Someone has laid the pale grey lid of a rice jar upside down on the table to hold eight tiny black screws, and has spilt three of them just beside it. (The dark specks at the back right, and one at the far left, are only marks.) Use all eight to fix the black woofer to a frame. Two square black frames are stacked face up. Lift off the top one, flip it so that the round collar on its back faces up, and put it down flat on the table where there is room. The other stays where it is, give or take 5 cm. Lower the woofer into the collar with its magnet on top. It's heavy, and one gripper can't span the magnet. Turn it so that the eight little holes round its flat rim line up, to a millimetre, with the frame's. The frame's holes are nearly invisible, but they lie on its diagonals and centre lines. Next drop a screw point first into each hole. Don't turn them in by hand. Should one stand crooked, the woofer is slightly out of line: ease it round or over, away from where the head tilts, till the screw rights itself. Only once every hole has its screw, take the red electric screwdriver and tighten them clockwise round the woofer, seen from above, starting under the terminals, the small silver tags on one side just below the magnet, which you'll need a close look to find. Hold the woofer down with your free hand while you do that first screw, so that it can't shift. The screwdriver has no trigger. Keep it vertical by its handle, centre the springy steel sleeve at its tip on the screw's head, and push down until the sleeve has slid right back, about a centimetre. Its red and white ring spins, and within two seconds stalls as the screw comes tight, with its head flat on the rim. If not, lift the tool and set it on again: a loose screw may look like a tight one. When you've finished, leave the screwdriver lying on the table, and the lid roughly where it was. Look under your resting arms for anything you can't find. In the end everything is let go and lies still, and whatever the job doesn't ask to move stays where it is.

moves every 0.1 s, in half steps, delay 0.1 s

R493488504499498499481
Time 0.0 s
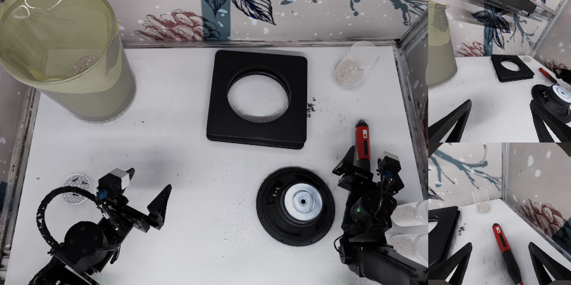C572 R593685303542523588590500457095 L463665286546529584588477459095

R484476506496498498481
R472458517489492491490
R461440528483488488500
R459460527471484480500
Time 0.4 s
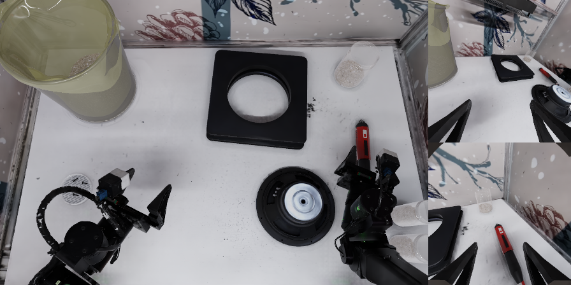C572 R589679305539524589592498461077 L463665286546529584588477459095

R461492517457482474500
R464524506450478470500
R462532503448474467500
R459522503452472468500
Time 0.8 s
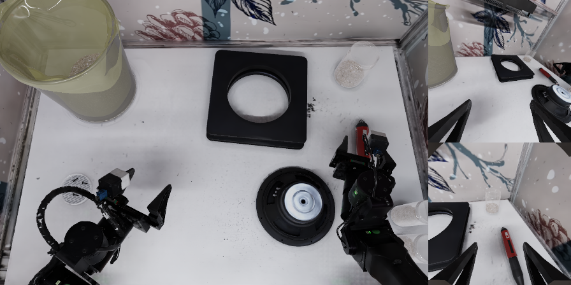C572 R583678308533536587594481472077 L463665286546529584588477459095

R453508508457468471500
R454504510459466473500
R454506507459466473500
R453512505457464471500
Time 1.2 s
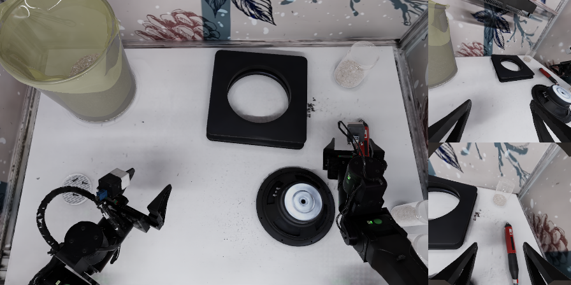C572 R577678310527547584594466489077 L463665286546529584588477459095

R452518507457464471500
R453520505456462473500
R453516505457462474500
R452514504459460476500
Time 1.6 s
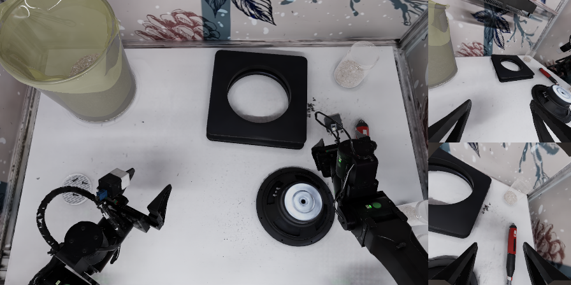C572 R570679313520560577588455512077 L463665286546529584588477459095

R452514501459460476500
R452516501459460476500
R452516498460458477500
R452514498460458477500
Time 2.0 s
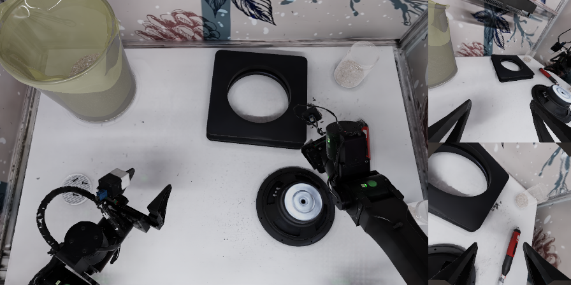C572 R564680315515571569578449536077 L463665286546529584588477459095

R453514497458458479500
R453512497460456480500
R454514494458456481500
R454514491457456483500
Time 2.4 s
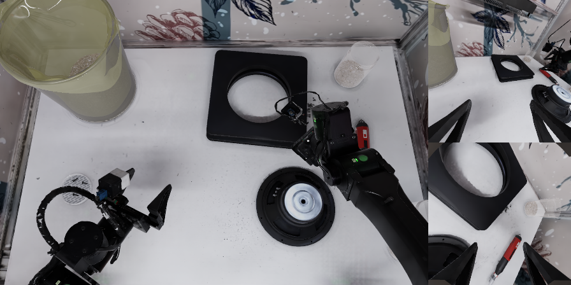C572 R556681318510582556562451561077 L463665286546529584588477459095

R452516490457454483500
R452516487455454484500
R454516483455454484500
R454516483454454485500
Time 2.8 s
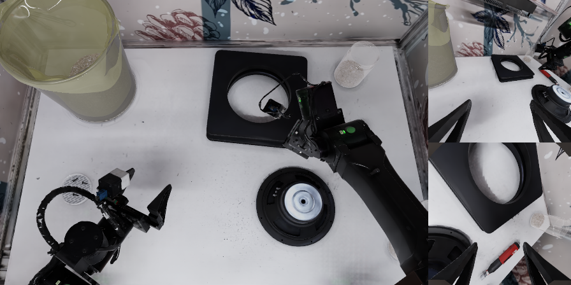C572 R549681321506590543544459580077 L463665286546529584588477459095

R454514480455454487500
R454516483454454488500
R452518487454456488500
R449524492459464491500
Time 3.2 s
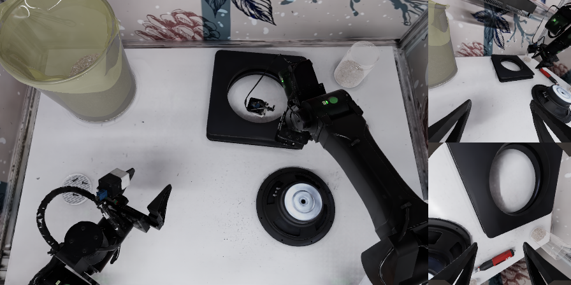C572 R542682324504595531527469591077 L463665286546529584588477459095

R449532489463472493500
R458532481468478494500
R465530480475486496500
R473526479482490498500
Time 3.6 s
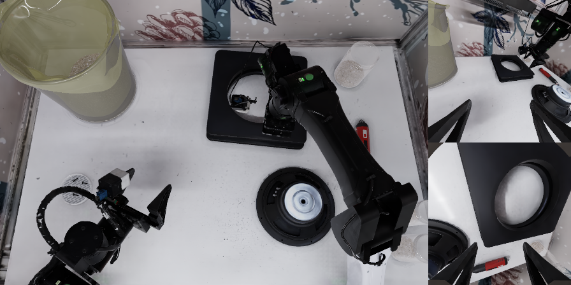C572 R533686329503598521514479597077 L463665286546529584588477459095

R477522478485494498500
R477520484487496498500
R478518488489496500500
R481520488489498500500
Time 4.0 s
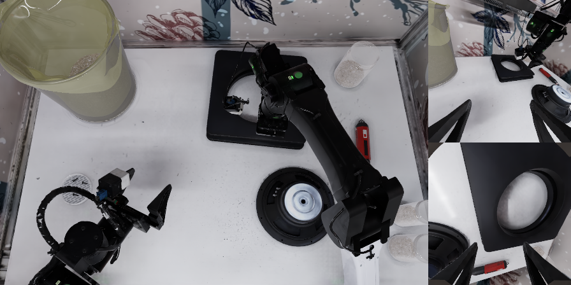C572 R530687329503598519512481597077 L463665286546529584588477459095

R482520487489498500500
R482520487489498500500
R484518485489500500500
R487514482489500500500
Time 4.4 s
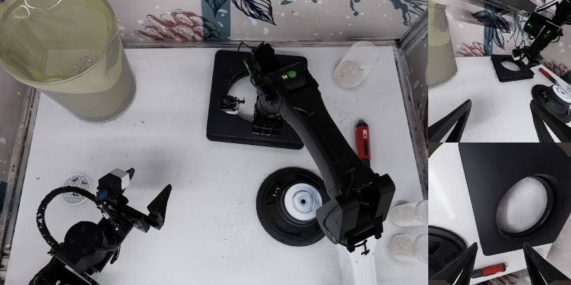C572 R528689330503598519511481598077 L463665286546529584588477459095

R491512481489500500500
R494510481489500500500
R494510481489500500500
R494512481489500500500
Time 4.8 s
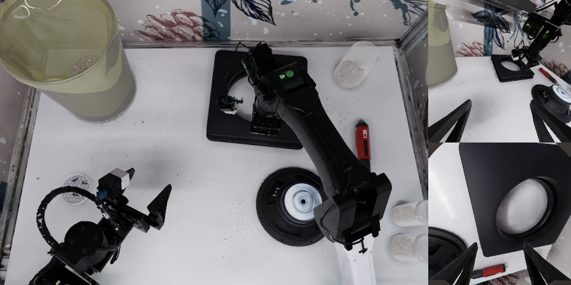C572 R527689330503598518511482598077 L463665286546529584588477459095

R496512481492500500500
R498508486494500500500
R500504492
R503502494
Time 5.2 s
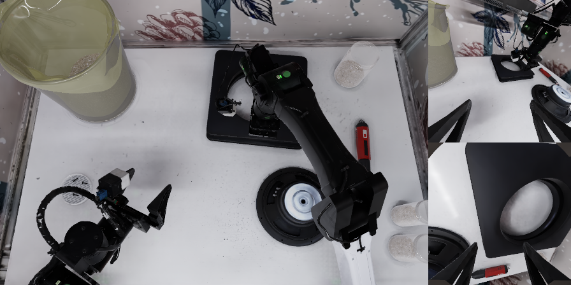C572 R526690328503599515511485598077 L463665286546529584588477459095

R502502496
hold
hold
hold
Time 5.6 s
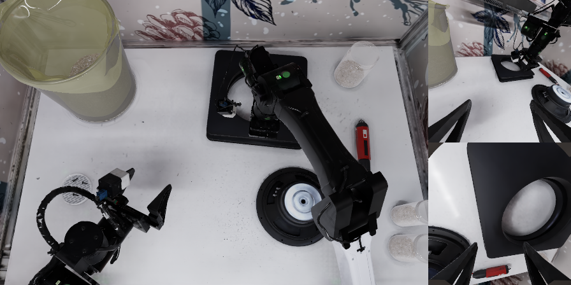C572 R527691328503599514511486598077 L463665286546529584588477459095

R501496501
R500496503
R500494503
R500494503
R500494503
R500494503
R500494503
R500494503
R500494503
R500494503
R500494503
R500494503
R492518497496498501500
R485538492490498501500
R485540492490498501500
R485554489487498501500
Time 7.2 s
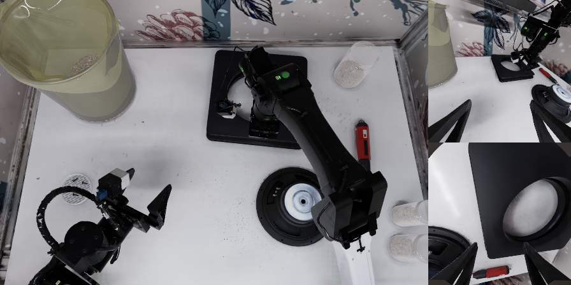C572 R526691327503599513510487599077 L463665286546529584588477459095

R489566491486498499500
R492574491484500501500
R495568491486500499500
R499564490486500499500
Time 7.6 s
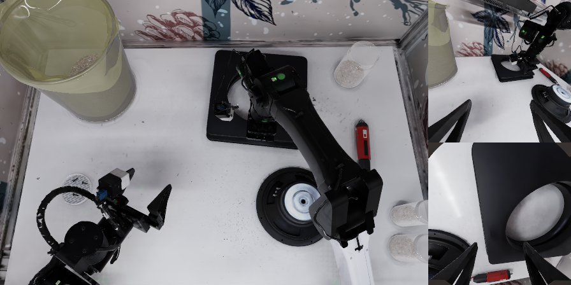C572 R525696326502600510510490599077 L463665286546529584588477459095

R500556492487500498500
R502556490489500500500
R503558492487500498500
R505560490487500498500
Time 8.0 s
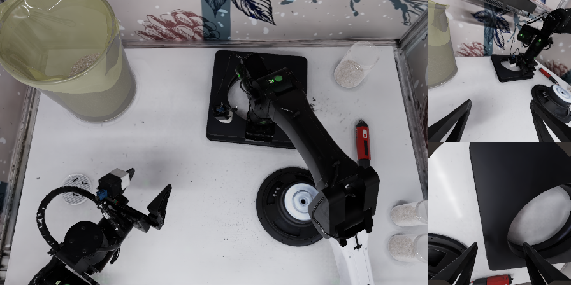C572 R524699326502600508510492599077 L463665286546529584588477459095

R505554493490500498500
R505550493490500498500
R505544493490500498500
R504536496492500500500
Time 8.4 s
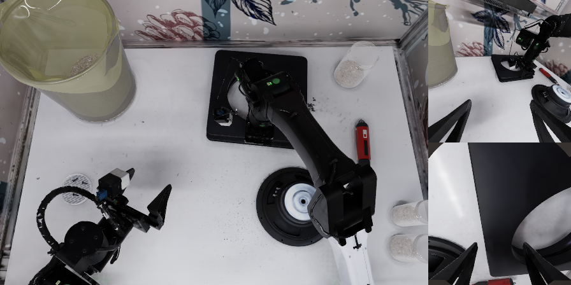C572 R524701326502600507510493599077 L463665286546529584588477459095

R503536494492500500500
R505536493492500500500
R505536493492500497500
R505532493492500497500
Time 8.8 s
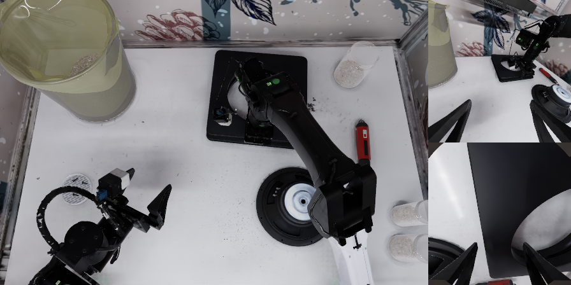C572 R524702326501600507510493599077 L463665286546529584588477459095

R503524494493500498500
R502510496
hold
R500494500
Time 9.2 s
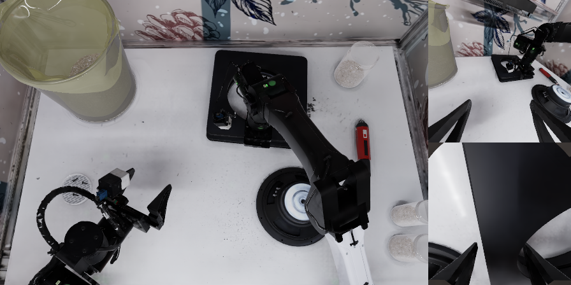C572 R524707325502600503510497599077 L463665286546529584588477459095

R503494500
R503494500
R501494501
R501494501
R500494500
R500494500
R500494500
R500494500
R500494500
R500494503
R500494503
R500494503
R500494503
R498494504
R498494504
R499496501503500500460
R500498500501500499460
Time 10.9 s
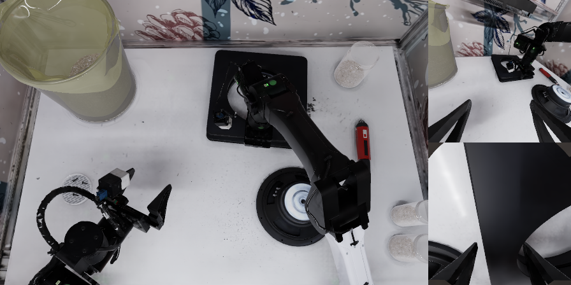C572 R524706325502600503510497599058 L463665286546529584588477459095

R500500500500500500460
R499500499500500500460
R500500500500500500460
R499500499500500500460
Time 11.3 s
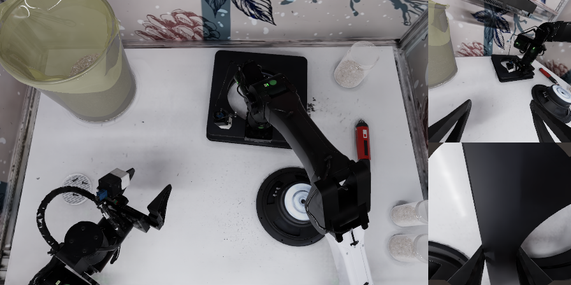C572 R524706325502600503510497599048 L463665286546529584588477459095

hold
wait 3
R503470503510500499490 L510496496498502491490
R505440506517500498490 L520494489494506481490
R505442506517500498490 L517494492494506484495
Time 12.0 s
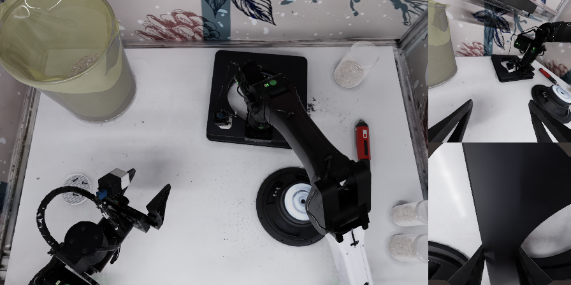C572 R525705324502600503510497599048 L463665285547529584588474460086

R498418507523504501490 L517494492492506480500
R491406502527506502490 L517494492492508477500
R492420500525506501490 L514494492494508479500
R479416492521510508490 L516496491494510479500
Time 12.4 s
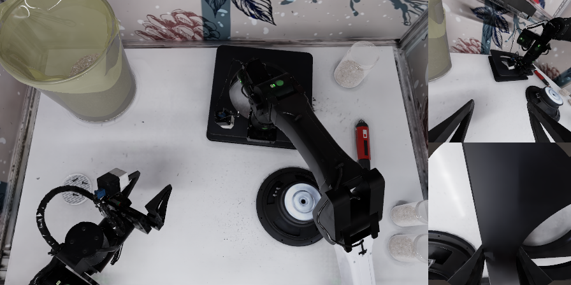C572 R525695321501600508511492599048 L465665284551528581584465459086

R471418486518518513490 L514494492494510479500
R465418480513522518490 L513492493495510477500
R463412472508526523490 L516492494494510476500
R457406469506528527490 L516492494494510476500
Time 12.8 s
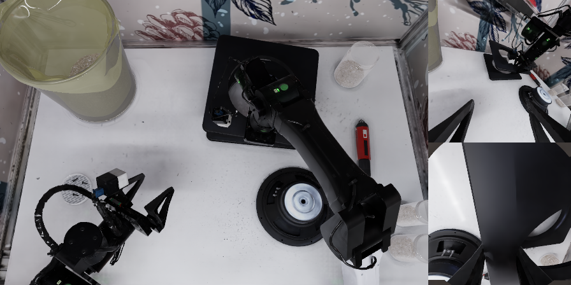C572 R521685318496599512518489598048 L466666283556527578579455458086

R459404470505528528490 L516492494492510477500
R456398473506528530490 L514490492492510477500
R453392475509530533490 L514490492492512477500
R454392477509530533490 L514492492494512479500
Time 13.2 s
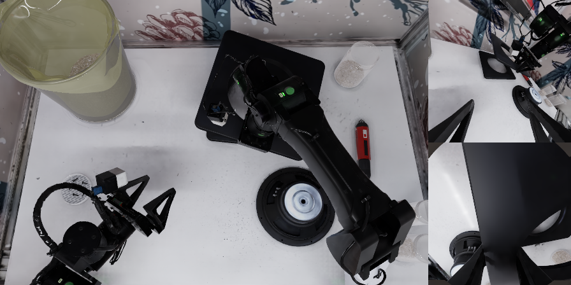C572 R516675312486598511532494595048 L468666282561525575573446458086

R454390474510530534490 L514492492492512477500
R453388475508530536490 L516492491492512477500
R456394476509528533490 L516490491494512479500
R454392477507528534490 L516490491494514479500
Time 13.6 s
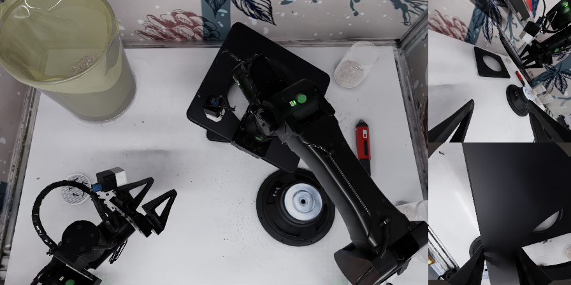C572 R511662306475596513545499589048 L470666282566523571566437459086

R454392474507528534490 L516488491492514477500
R456394476507528534490 L513488491494514479500
R457392474508528536490 L515488489494514479500
R456388473508530536490 L515490489494514479500
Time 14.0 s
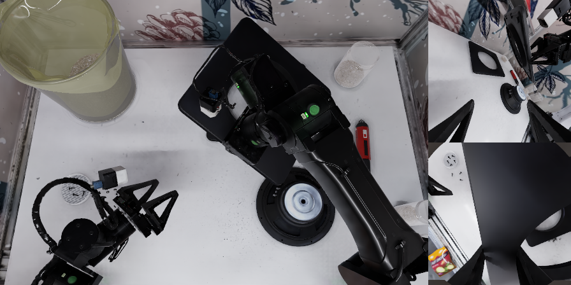C572 R506652301466593516555506584048 L471667281571521567559430460086

R459390476508528536490 L515490489492514480500
R456388476508528536490 L515486489492514480500
R456390476507528537490 L515486489492516480500
R459396476507528534490 L513488488492514480500
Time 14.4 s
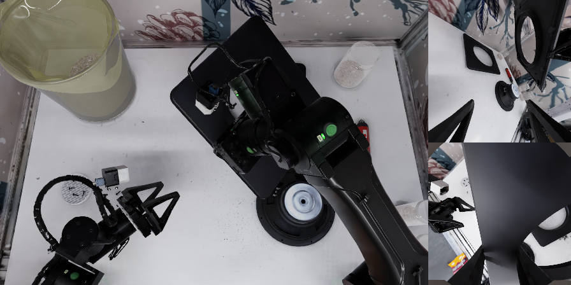C572 R499638295455587521565515575048 L473667280576519562550422462086

R459396473503528538490 L513490488491516478500
R460392472500528541490 L515490486491518478500
R468408480503522535490 L512486489494516481500
R471410480498520540490 L513486485491518481500
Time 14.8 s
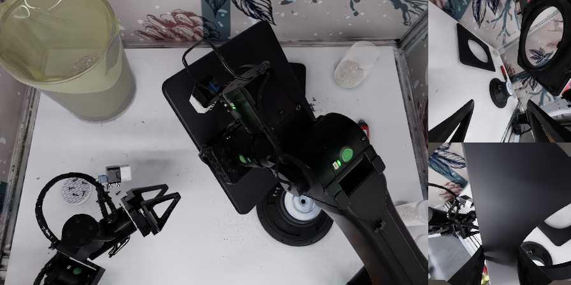C572 R494627290446581524570527566048 L475668279581516556541415466086

R471416478494520541490 L515486484491520478500
R471418478487518548490 L518492484487522480500
R471418478485514552490 L516494482485524478500
R478428482482508554490 L518488481487524480500
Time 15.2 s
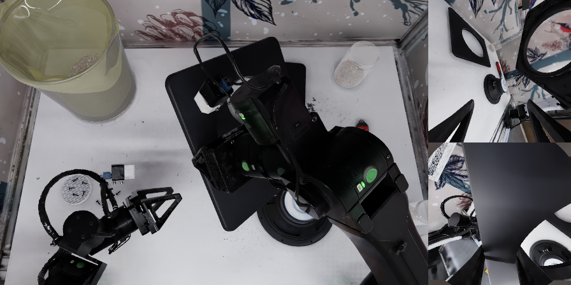C572 R493622285439576521572542556048 L476669278586514550532410471086

R482436489481506556490 L515486481488526478500
R483440496481506559490 L516488479487526480500
R484438501482504560490 L515488481487528480500
R482432498483502562490 L516486479487528482500
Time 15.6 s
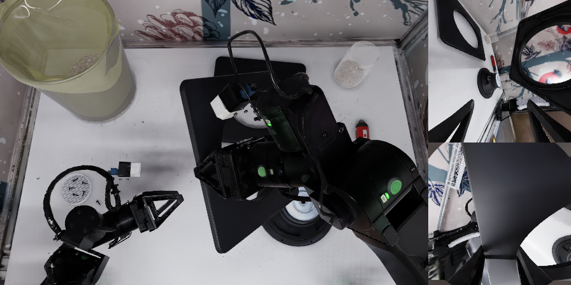C572 R494620280427567512565564542048 L478670276591511540521405478086

R482426498485500563490 L515486481487528482500
R483424494485500563490 L515482481488528484500
R486424494485500563490 L515482484489530485500
R489422491485498563490 L515478486489530485500
